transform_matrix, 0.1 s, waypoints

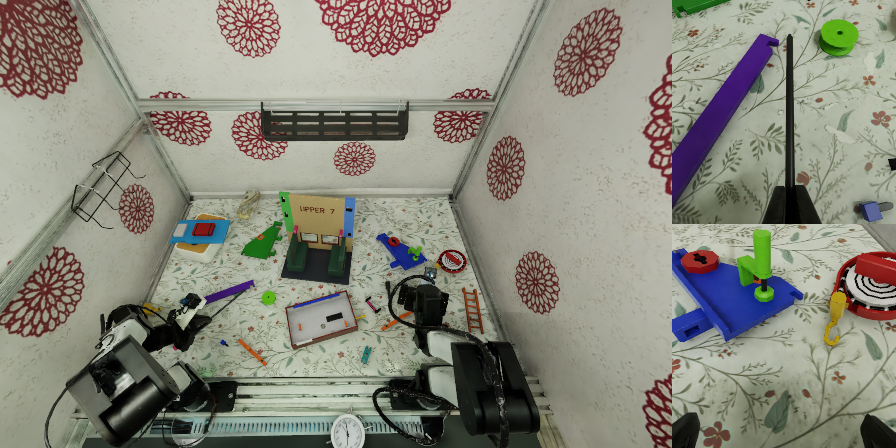R 287 -337 46, 82 -21 -54, -25 -97 0, 93. L 186 321 59, 56 -50 -66, -67 -75 0, 5. Camera -130 -64 879, 64 0 -77, -1 -100 0
right matrix: 0.522 -0.249 0.816 0.287 -0.131 -0.968 -0.212 -0.337 0.843 0.004 -0.538 0.046; gripper: 0.093
left matrix: 0.491 -0.665 0.562 0.186 -0.439 -0.747 -0.500 0.321 0.753 -0.001 -0.659 0.059; gripper: 0.005

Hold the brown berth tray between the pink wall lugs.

right matrix: 0.521 -0.250 0.816 0.287 -0.131 -0.968 -0.213 -0.337 0.844 0.004 -0.537 0.046
left matrix: 0.485 -0.669 0.562 0.187 -0.446 -0.743 -0.499 0.323 0.752 -0.008 -0.659 0.060; gripper: 0.000
